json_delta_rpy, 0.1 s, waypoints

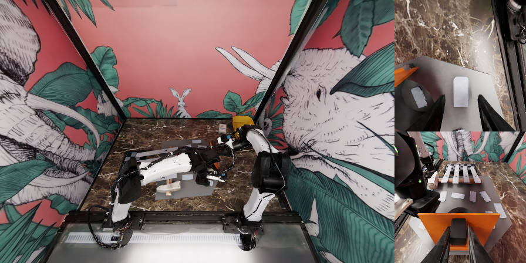R 317 -172 186, -10 89 -45, 99 12 0, 24. L 190 -124 96, -8 -31 -95, -98 22 1, 53. Camera -43 -67 796, 64 1 -77, 3 -100 1

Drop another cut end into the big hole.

{"right": {"position": {"x": -1.4, "y": 1.6, "z": -0.9}, "rotation": {"roll": -0.3, "pitch": 0.4, "yaw": 0.5}, "grip": 0.11}, "left": {"position": {"x": 2.1, "y": 2.0, "z": -25.4}, "rotation": {"roll": 1.7, "pitch": -0.1, "yaw": -0.5}, "grip": 0.59}}
